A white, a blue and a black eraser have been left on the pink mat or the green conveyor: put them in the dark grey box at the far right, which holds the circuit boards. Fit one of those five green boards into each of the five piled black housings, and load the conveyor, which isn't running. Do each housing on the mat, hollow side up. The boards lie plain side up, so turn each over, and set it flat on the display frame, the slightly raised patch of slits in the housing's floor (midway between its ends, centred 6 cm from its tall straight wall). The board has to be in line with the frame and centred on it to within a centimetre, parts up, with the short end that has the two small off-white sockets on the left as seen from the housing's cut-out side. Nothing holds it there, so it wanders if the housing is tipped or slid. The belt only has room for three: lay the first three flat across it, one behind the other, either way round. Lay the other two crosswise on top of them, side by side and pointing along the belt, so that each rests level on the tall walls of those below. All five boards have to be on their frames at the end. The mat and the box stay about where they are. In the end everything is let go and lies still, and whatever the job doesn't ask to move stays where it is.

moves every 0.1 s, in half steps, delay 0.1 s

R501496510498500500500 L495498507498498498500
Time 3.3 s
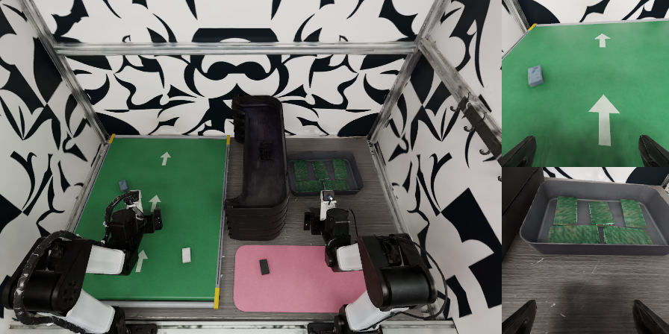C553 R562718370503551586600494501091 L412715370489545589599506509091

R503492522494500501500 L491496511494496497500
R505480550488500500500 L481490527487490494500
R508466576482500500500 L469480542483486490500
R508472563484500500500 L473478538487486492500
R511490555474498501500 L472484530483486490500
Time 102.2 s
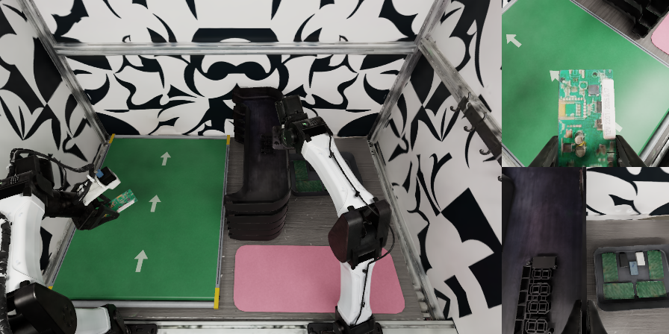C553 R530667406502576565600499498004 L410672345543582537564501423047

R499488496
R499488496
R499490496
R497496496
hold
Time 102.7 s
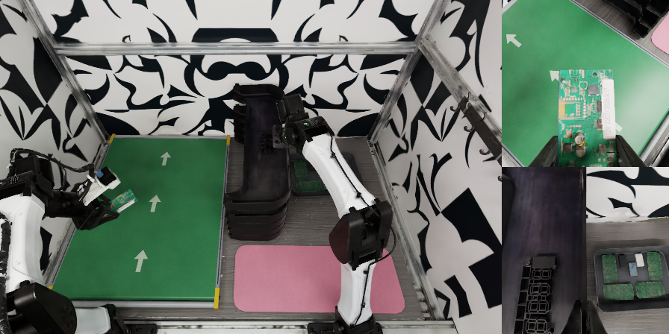C553 R530665405502575566600500497004 L410672345543582537564501423047

R498506500
R498506500
R498506500
R498506500
R498506500
R498506500
R500506500
R500506500
R500506500
R501504496498496500497
R503500494498490500497
R508494483500478502497
R512486472500468502497
R515474460503456504497
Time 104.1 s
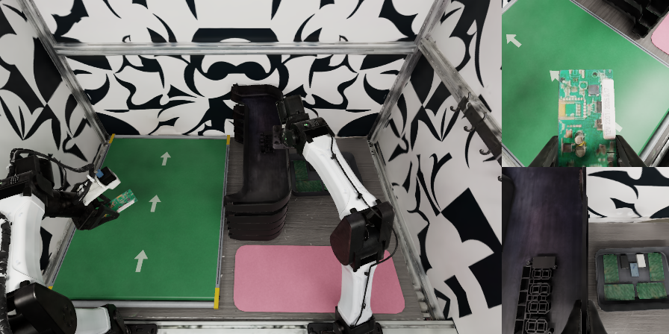C553 R529666404499575566600500502004 L410672345543582537564501423047

R519462457507448505497
R516464453511442507497
R508472451511438507497
R499484446511434507497
R493490444511432507497
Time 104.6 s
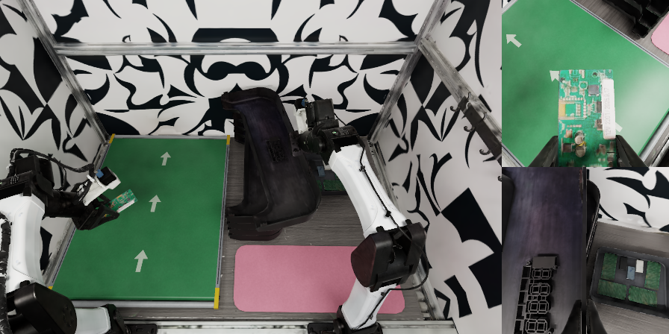C553 R536660395480572566596502527004 L410672345543582537564501423047

R492496441511430507497
R490496437511430509497
R487500431513430510497
R484504423514428512497
R481508418514428512497
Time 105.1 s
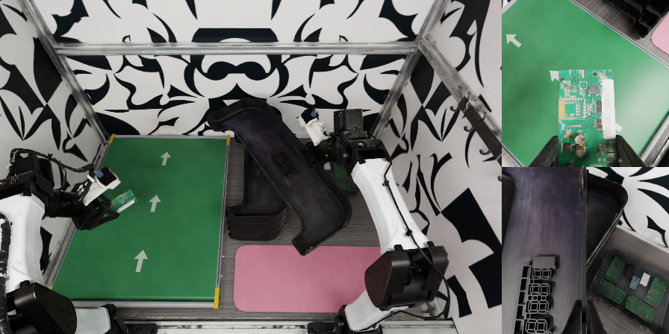C553 R539658385458567561582500557004 L410672345543582537564501423047

R478510414514428514497
R474518411512428517497
R471524403510428517497
R468530397509430519497
R467532391509430523497
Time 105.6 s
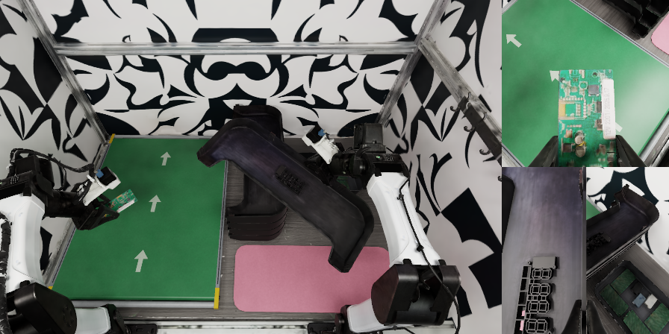C553 R540660373438560551558491581004 L410672345543582537564501423047

R463532388507432525497
R461530386508432527497
R457528391506438529497
R460526396504444530497
R463520404500454530497
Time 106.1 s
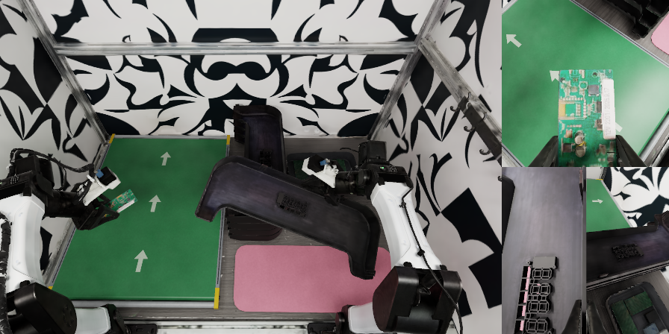C553 R537666360423554534528480594004 L410672345543582537564501423047

R470506423494466529497
R473502431490472530497
R475500435488476530497
R475504435484480530497
R477504436480482529497
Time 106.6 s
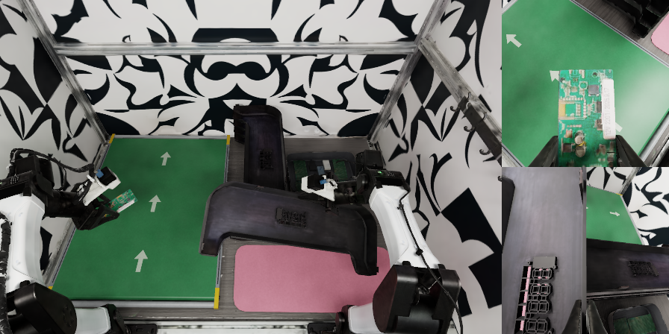C553 R534669353417551525510470595004 L410672345543582537564501423047

R478500440480484529497
R479494446480486529497
R478498444478488529497
R478498442476488529497
R478498444474488530497
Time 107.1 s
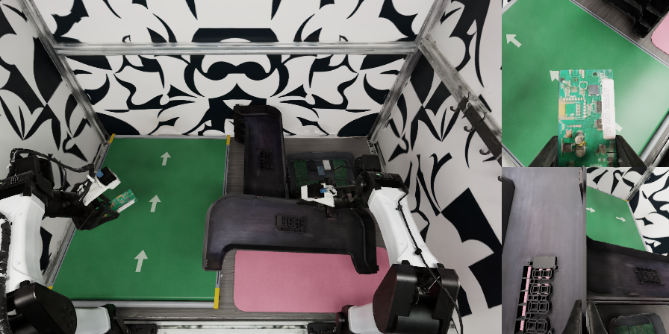C553 R533671350416550521503466594004 L410672345543582537564501423047

R479492448474490530497
R480490454472494530497
R480490456470496530497
R482492458469496528497
R482492458469496528497
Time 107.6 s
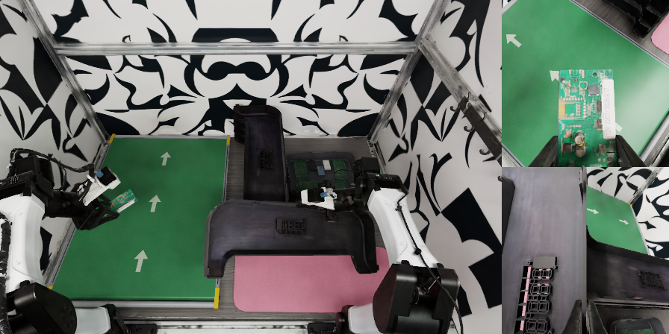C553 R533672348415549519500465594004 L410672345543582537564501423047

R483490462469498528497
R486488468473498524497
R489488475477500521497
R489490481482500517497
R492492487485500512497
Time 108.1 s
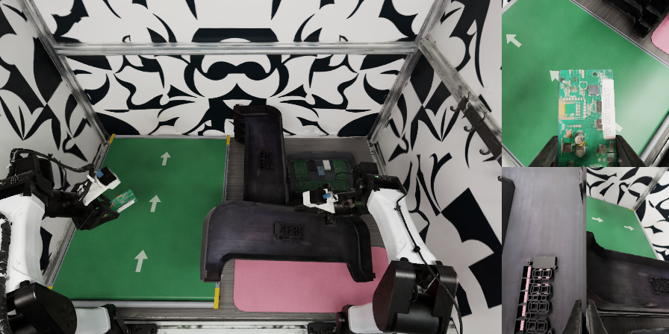C553 R531671345411543514502472596004 L410672345543582537564501423047

R494496489489500508497
R497498494492500503497
hold
hold
hold
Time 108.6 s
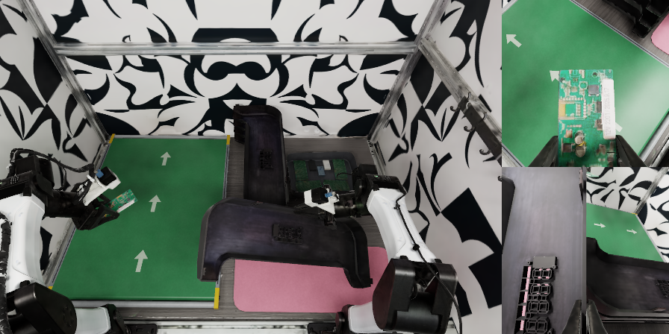C553 R531670343409540512503478597004 L410672345543582537564501423047

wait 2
R503506496499500496497
R505512491499500494497
R513530478494500489497
R520548467492500483497
R529570462487500476497
R535584461488498467497
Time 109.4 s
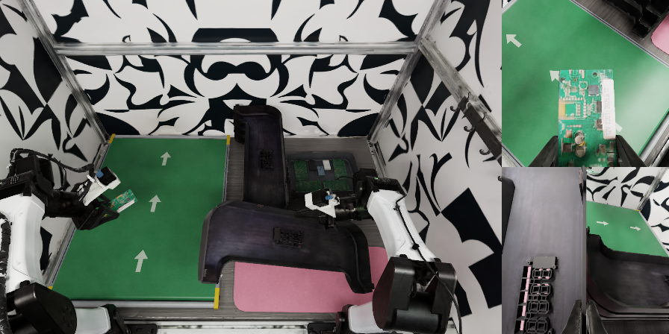C553 R532674341409541510503482598004 L410672345543582537564501423047

R529566472492496471497
R532572480492496469497
R535582487490496469497
R533578490488496473497
R538588495488496469497
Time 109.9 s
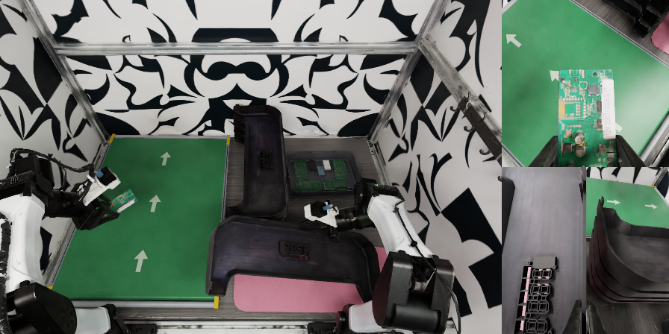C553 R536685337415551507502490599004 L410672345543582537564501423047

R540592501490494467497
R536580499492496471497
R538588501490496469497
R542592500488498467497
R538582499488498469497
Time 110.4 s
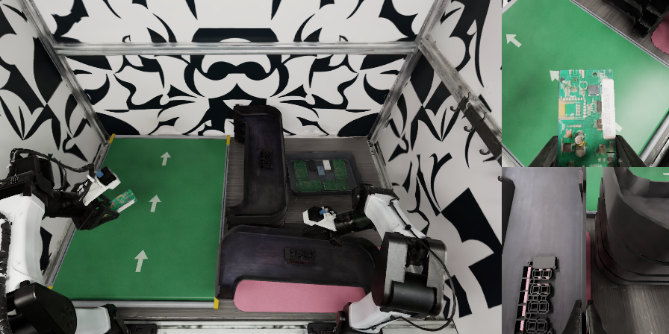C553 R540698338420560502500497600004 L410672345543582537564501423047

R538582499486500470497
R536574499486500472497
R534572499486502474497
R529558494489502477497
R527550492491500479497
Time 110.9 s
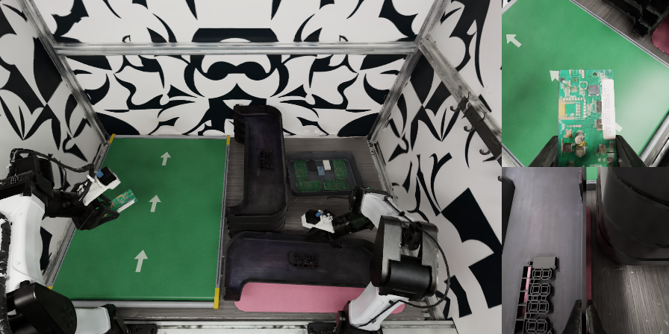C553 R544709340426568498501504600004 L410672345543582537564501423047

R523546491491500481497
R523548491492500483497
R521546489492500483497
R520538487492500485497
R519536487494498485497
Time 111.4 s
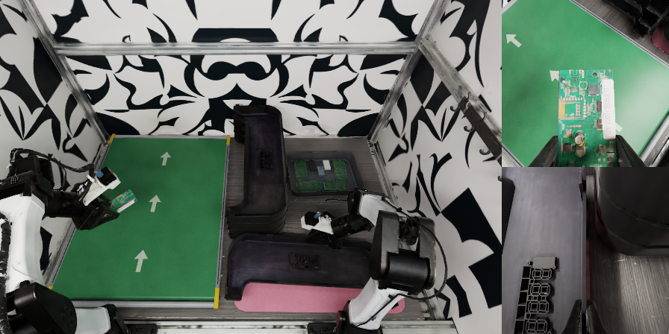C553 R546714341429570498503506600004 L410672345543582537564501423047

R516540484494498487497
R516542484494496487497
R516542482494496487497
R516538484494496487497
R516532484494496487497
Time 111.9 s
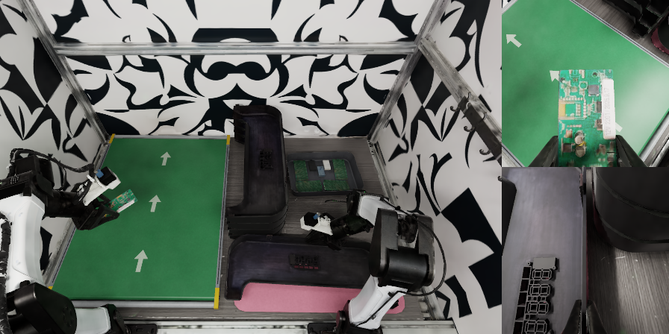C553 R546717341429571498504506600004 L410672345543582537564501423047

R516530482494496487497
R516528482494496487497
R516526482494496487497
R516526482494494487497
R514522484496496488497
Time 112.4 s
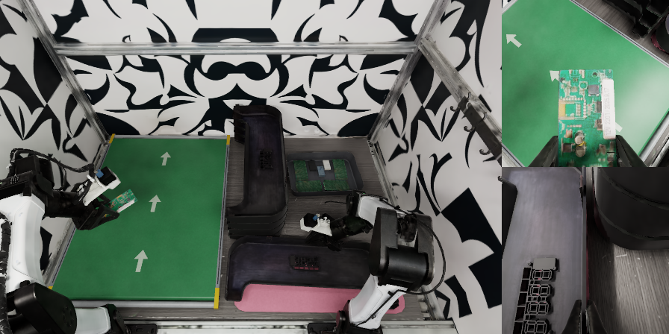C553 R546719341430571498504507600004 L410672345543582537564501423047

R511512490499496492497
R507504495
R504498499
hold
hold
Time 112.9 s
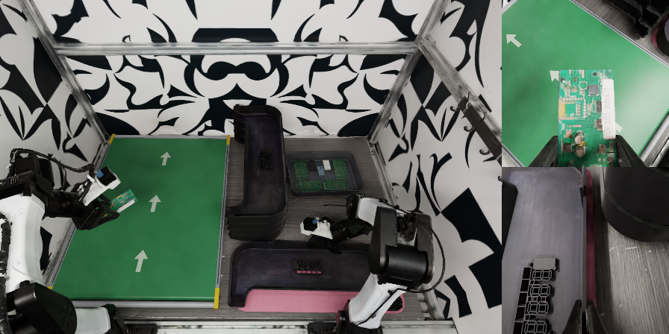C553 R548721339433574496503508600004 L410672345543582537564501423047

R502498500500500498521
R502498500500500498521
R502498502500500498516
R503500506
R503500508
R503500508
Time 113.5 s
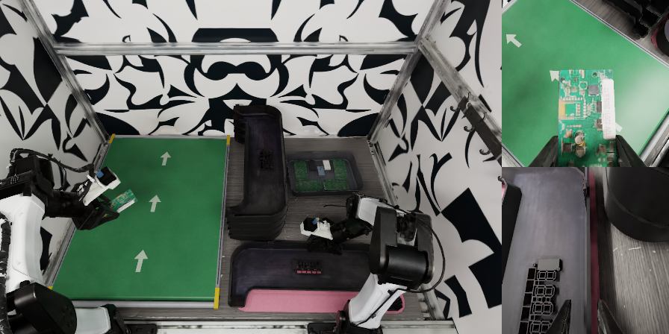C553 R547721338432574494503510599024 L410672345543582537564501423047

R503492508 L510504499498502500490
R501484508 L522508499498504500490
R501468508 L548516494496510503490
R501454504 L571526490494514503504
R500458500 L559518492497510504500
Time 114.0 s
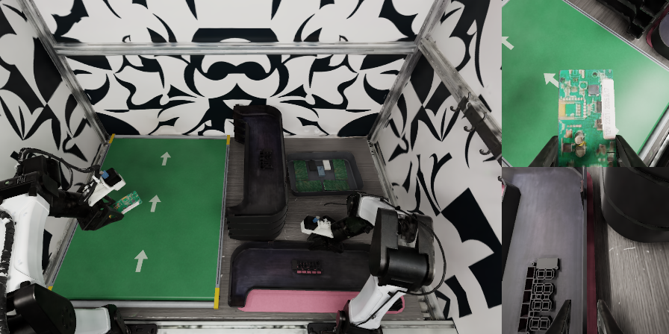C553 R548718339433574496503508600024 L414674344546583533560499420046

R500458498498504500500 L556518493499508506490
R500460498496506501500 L558520496499508506490
R500456502496510501500 L572528492499512506490
R501456510498516500500 L576528492499514506504
R504460516496522501500 L572528494501510508500
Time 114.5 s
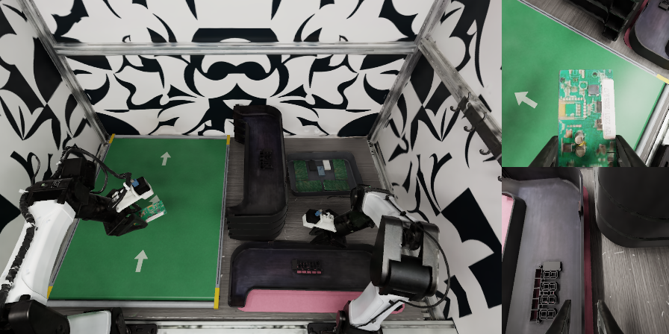C553 R548710341434575498505507600024 L430679341549584524549496413046

R505462520496528501500 L572526496501510508490
R505464526496532503500 L574526496503510506490
R506466529498536502500 L572524498503508506490
R507466537500536502500 L572526498503508506504
R508466543503538504500 L575528500503508506500
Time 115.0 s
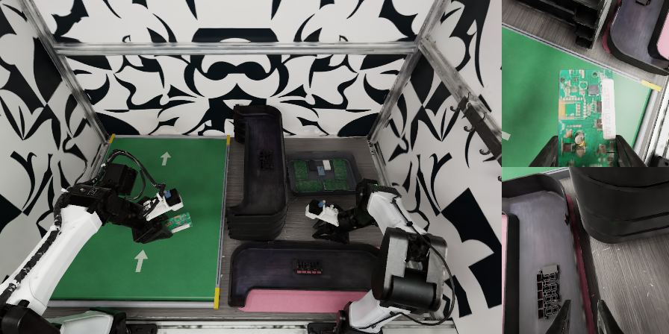C553 R550704343435576507522510597024 L447684336549586515537494407046

R508466545503538504500 L577532500503508506490
R510464547504540503500 L577536500503508506490
R511462549506538503500 L579536500505508505490
R513462551506540501500 L579534500504506503504
R513464551506538501500 L579534500506506503500
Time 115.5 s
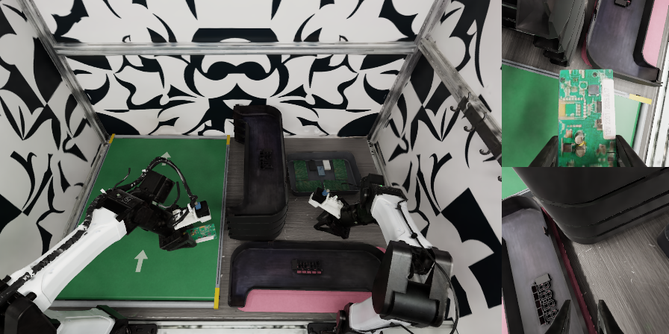C553 R551699348439576520543511590024 L463690332549587507525494404046

R515464552506540499513 L581534499506506503490
R517464552508538499513 L582534497508508503490
R517462552508538499507 L584534497508508501490
R517462552510538499500 L585532499510508501504
R517460552510538499500 L587530501510506499500
